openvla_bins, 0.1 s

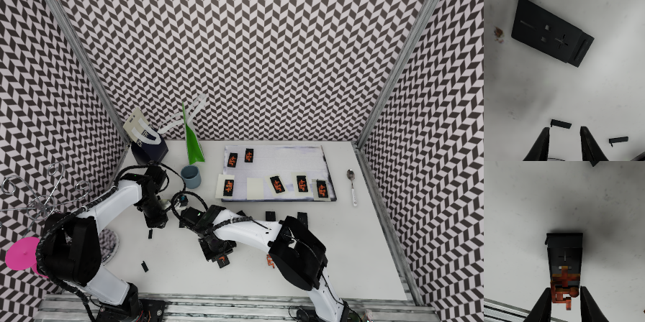R -72 314 825, 2 65 76, 89 -36 28, 25. L -294 221 880, 1 64 77, 44 69 -58, 32. Camera 881, -2 -64 -77

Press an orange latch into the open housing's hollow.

128 129 129 128 128 128 60 128 128 128 128 128 128 88
